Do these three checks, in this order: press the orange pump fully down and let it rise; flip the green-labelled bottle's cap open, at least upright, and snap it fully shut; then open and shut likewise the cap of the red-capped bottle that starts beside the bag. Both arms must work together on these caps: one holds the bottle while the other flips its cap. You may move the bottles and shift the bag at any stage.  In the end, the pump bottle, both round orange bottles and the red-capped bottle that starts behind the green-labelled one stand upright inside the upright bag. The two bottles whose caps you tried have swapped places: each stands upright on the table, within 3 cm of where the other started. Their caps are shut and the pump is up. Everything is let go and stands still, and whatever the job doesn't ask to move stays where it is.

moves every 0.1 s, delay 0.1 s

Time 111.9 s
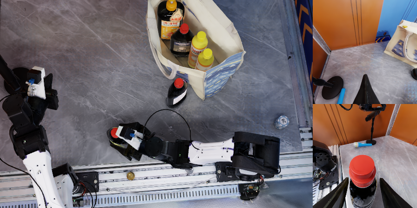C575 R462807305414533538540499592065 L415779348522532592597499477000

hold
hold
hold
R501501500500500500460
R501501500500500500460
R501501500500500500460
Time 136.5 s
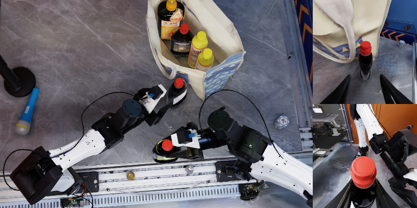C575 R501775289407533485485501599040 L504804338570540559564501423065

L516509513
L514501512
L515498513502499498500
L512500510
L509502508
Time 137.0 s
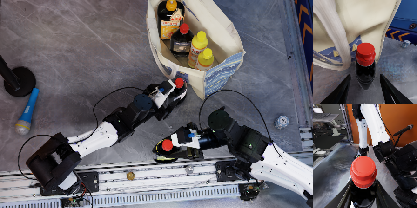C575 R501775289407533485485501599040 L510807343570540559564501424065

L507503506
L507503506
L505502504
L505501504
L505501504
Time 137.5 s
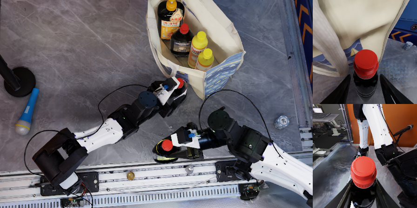C575 R501775289407533485485501599040 L513808345570539560565501424065

L505502504
L503502503
L501502501
hold
L500502500
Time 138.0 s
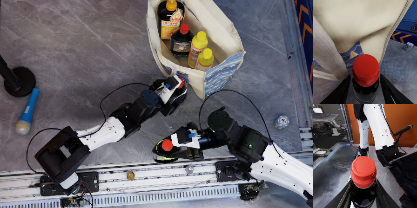C575 R501775289407533485485501599040 L514808346570539560565501424065

hold
L500502500
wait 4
L500501500500500500460
L500501500500500500460
L500501500500500500460
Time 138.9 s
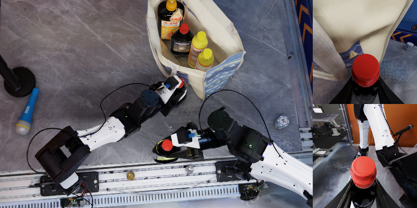C575 R501775289407533485485501599040 L514808346570539560565501424041

L500501500500500500460
L500500500500500500460
L500500500500500500460
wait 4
L503486503503500496490
L506471506507500491490
L507468506508500491490
L503460494507502491490
L499452482506505491490
L498451481506505491490
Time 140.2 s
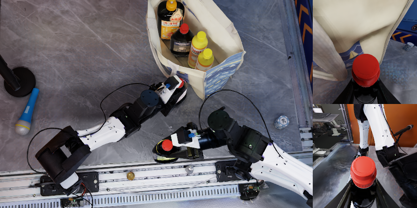C575 R501775289407533485485501599040 L514808345570540559564501424041

L493457471506506492490
L491464467506507491490
L489471462505509491490
L488474461505510491490
L488477461505510491490
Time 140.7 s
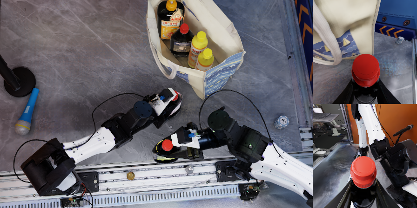C575 R501775289407533485485501599040 L508808332573543554559500419041

L487481461504510492490
R501503505500503501490 L484485462504511493490
R503507509500506501490 L480488463503511494490
R504509512500508500490 L478492464502511495490
R504511521500513500490 L471488474503510496490
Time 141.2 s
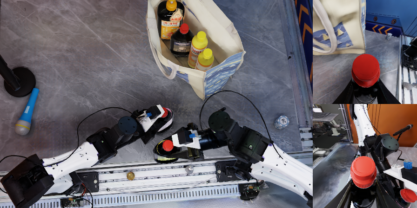C575 R502777289407533487487501599040 L499808319578540548552499415041

R504512528500516501490 L466485485503510498490
R505514532500518501490 L463482493503509499490
R506515533500519501490 L464477500505507499490
R506513532501519501490 L467473501506508498490
R506512531502518502490 L470468502507509497490
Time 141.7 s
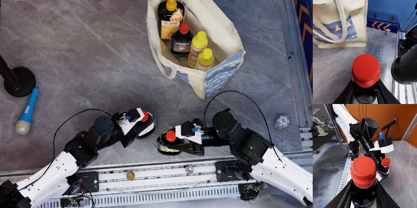C575 R505785299406535505506502600040 L482808319577544545551498414040

R509514531502519502490 L471468491508510496490
R512516531502520502490 L473467479509511495490
R513515528502520502490 L477468471509513494490
R514514527502520503490 L484481465508513494490
R515514528502520503490 L489497461505513495490
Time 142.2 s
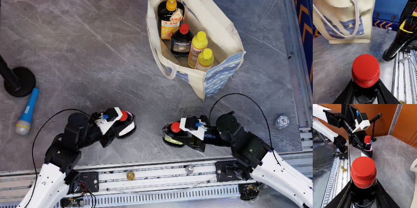C575 R510795307410536524527501596040 L466804317577544546552498415041

R516514529502520503490 L492508458504513496490
R515513536502523502490 L497513466503512496490
R514512542502525502490 L501511477503510496490
R510503535503520503490 L505502486504509496490
R506496541504520504490 L505501489502508496490
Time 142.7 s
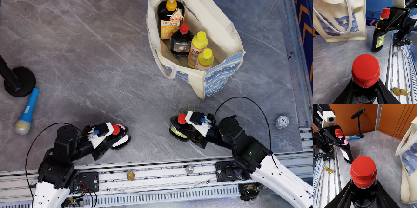C575 R516804317419538545549501587040 L463808308581540543547500412040

R502492546504520504490 L505501490501506497490
R499489547505520505490 L504501491501506497490
R498489546506519505490 L504501491501506497490
R499490542506517504490 L504501492500505497490
R500492539505516503490 L504501492500505498490
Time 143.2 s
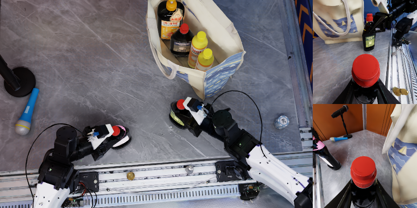C575 R514807330427536558562501578040 L463808307582538542545501411040

R502493535504515502490 L503501494499504498490
R502494531503514501490 L502501496
R503495527502512501490 L501501497
R504495521501510501490 L500501498
R505498517501509500490
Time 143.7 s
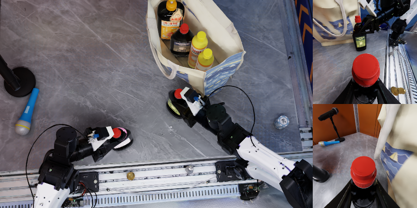C575 R513807338432534565569500572040 L464808305585537539541501409040

R505501514501508500490
R504503514501508500490
R504506513501507499490
R505508512500507499490
R506509510499506499490
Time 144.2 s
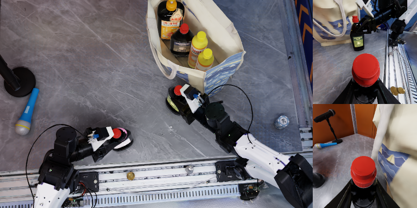C575 R512807340434531568571500570040 L464808305585537538541501409040

R506509508499506498490
R507509506498506498490
R507509505498505498490
R507509505498505498490
R507509505498505498490
R507509504498505497490
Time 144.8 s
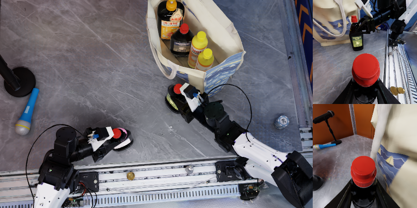C575 R512807341435531569573500569040 L464808305585537538541501409040

R506509503498504497490
R505509502498503497490
R504508500498501497490
R503508499498501497490
R503508499498500497490
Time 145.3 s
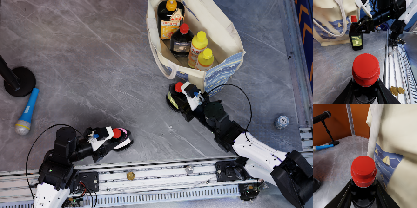C575 R513807343437530571575500566040 L464808305585537538541500409040

R503508499498500497490
R502508499498500497490
R502508498498500497490
R502508498498500498490
R502508498498500498490
R502508498498500498490
R502508498498500498490
R502508498498500498490
R502507498
R502507498
R502507499
R501507499
R501507499
R501507499498500498519
R501506499498500498519
R501507499498500498517
R497493501
R493481503505498505500
R492478503506498506500
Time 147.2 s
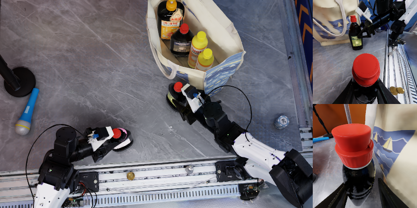C575 R516814341441540570576499565058 L464808305585537538541500409040

R497474497506498506500
R503471491505498506500
R506465474505498506500
R507469459504499504500
R494482456502499502500
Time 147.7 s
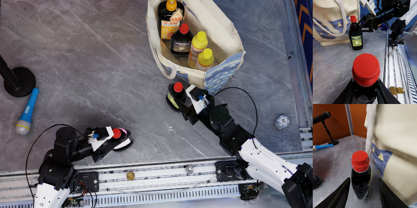C575 R517799336436525572574498567058 L464808305585537538541500409040

R485498463499501500500
R479509475498504498500
R478503480500506500500
R476490481503507505500
R473478482505507510500
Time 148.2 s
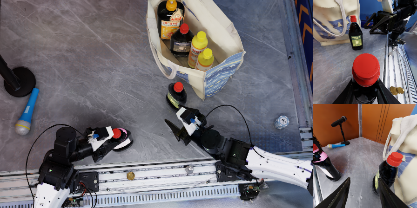C575 R506802319432527568569494572058 L464808305585537538541500409040

R482473491505507512500
R482471491504507513500
R479470485504506514500
R470472476504504513500
R479477483503504511500
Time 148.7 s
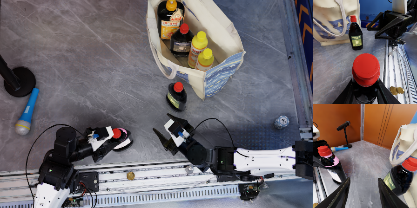C575 R495798311431520570570492571058 L464808305585537538541500409040

R481478485503505511500
R478476482503505512500
R470478474503503511500
R479481481502502510500
R481481484502503510500
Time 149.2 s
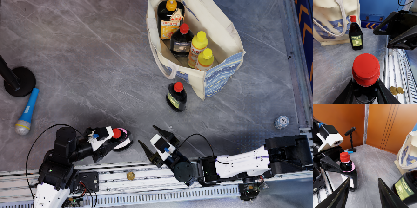C575 R485795302431512571571493570058 L464808305585537538541500409040

R481482485502503509500
R476485480503502508500
R479487481502501507500
R485488486502502507500
R487489493501502506500
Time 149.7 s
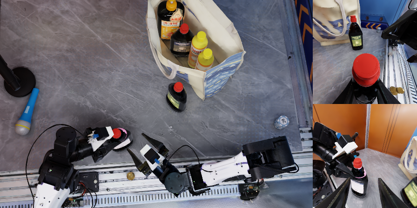C575 R478792296432505573573495569058 L464808305585537538541500409040

R488492498500501505500
R488494500500501504500
R489496501
R488497501
R489498502
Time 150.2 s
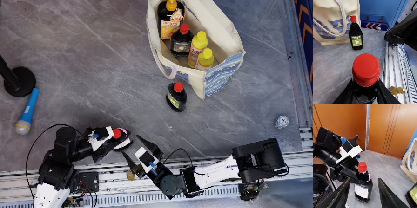C575 R474791296433503574574497567058 L464808305585537538541500409040

R488498502
R490498500
R493498499
R494498497
R495498497
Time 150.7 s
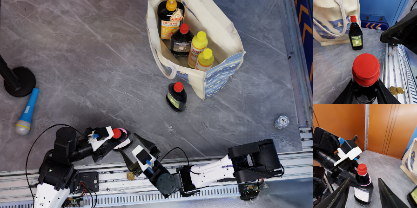C575 R472791297434502575575497567058 L464808305585537538541500409040

R495498497
R495498497
R496499498
R497500498
hold
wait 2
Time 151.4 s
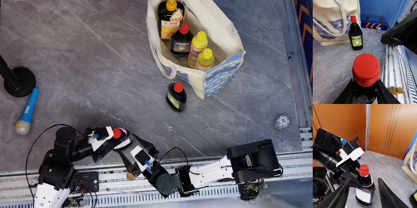C575 R471791297432502574574498568058 L464808305585537538541500409040

hold
R493498506501500500485
R488497512501499500485
R485496515500499500492
R488497512
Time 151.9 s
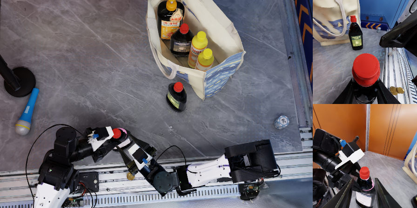C575 R468790300433501574574498567044 L464808305585537538541500409040

R489499508
R491504506
R492506507
R493506507
R493505507
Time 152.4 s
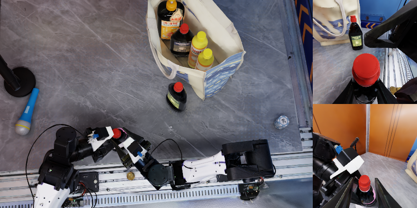C575 R464789303432500573573500568044 L464808305585537538541500409040

R495505505
R496505504
R496505504
R497505504
R498505503
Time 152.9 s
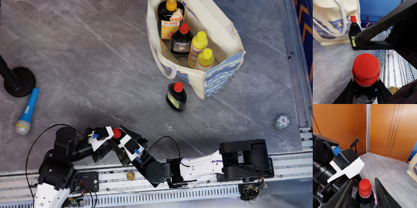C575 R463788305432500573573500568044 L464808305585537538541500409040

R499506502
R500505502
R500505502
R500505502
R500504501
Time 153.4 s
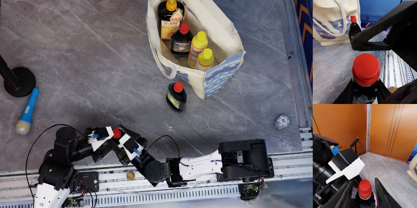C575 R462789305432501573573499568044 L464808305585537538541500409040

R500503501
hold
hold
hold
R500500500500500501495
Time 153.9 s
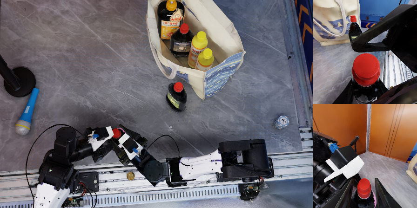C575 R462790305432502573573497568044 L464808305585537538541500409040

R500500500500500501495
R500499500500500501492
R500498500500500501492
R501497500500500501492
R501497500500500501492
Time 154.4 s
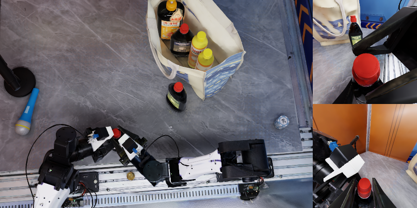C575 R462790305432503573573497568031 L464808305585537538541500409040

R501497500500500501492
R500498499500500501492
R501498499500501501492
R501498499500501501492
R501498499500500501495
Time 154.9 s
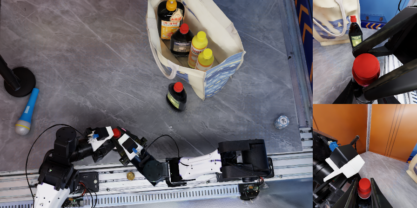C575 R462790305432503573573497568026 L464808305585537538541500409040

R501498500500501501495
R501498500500501501506
R501498500
R501498501
R501498501
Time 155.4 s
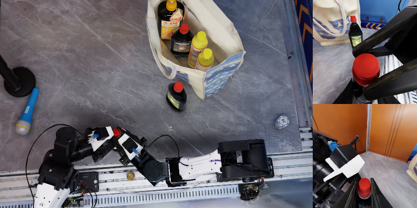C575 R462791305432502573573497568026 L464808305585537538541500409040

R501498501
R501498501
R501498501
R501498501
R501498501
R501498501
R501498501
R501498501
R501498501
R501498501
R501498501
R500498501
R500498501
R500498501
R500498501
R500498501
R500498501
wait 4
R500497500494500507500
R501497501489500513500
R502496502484499518500
R502496502481499521500
R503496502479499522500
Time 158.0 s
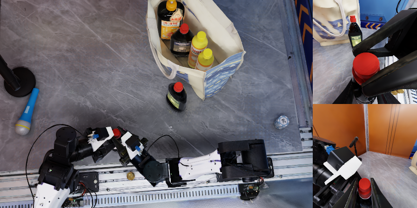C575 R463790305433502574573514567026 L464808305585537538541500409040

R503496503479498523500
R503497503478498523500
R503497503478497523500
R504497503478497523500
R504498503479496522500
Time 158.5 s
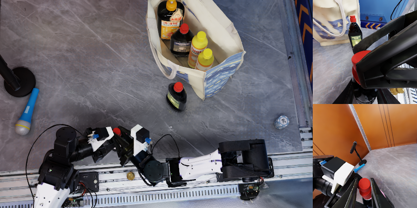C575 R463789306434501575566548557026 L464808305585537538541500409040

R504499504479496522500
R504499504479496523500
R504500504478496523500
R505500504478496523500
R505501503478496523500
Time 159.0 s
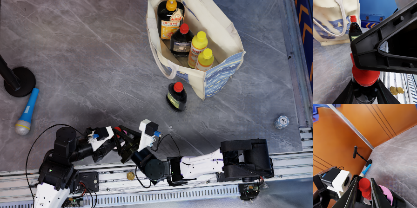C575 R464789307434501575549576542026 L464808305585537538541500409040

R505501503479495522500
R505502503479495522500
R505502503479495522500
R505503502479496523500
R505503502478496523500
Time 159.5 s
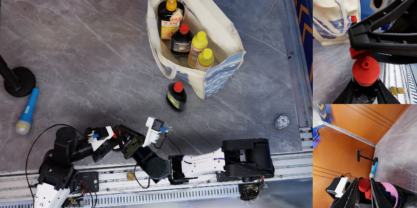C575 R466789309434501575526594521026 L464808305584537539542500409040

R504504502478496523500
R504504502478495523500
R504505502479495523500
R504505501479495523500
R503504501484495516500
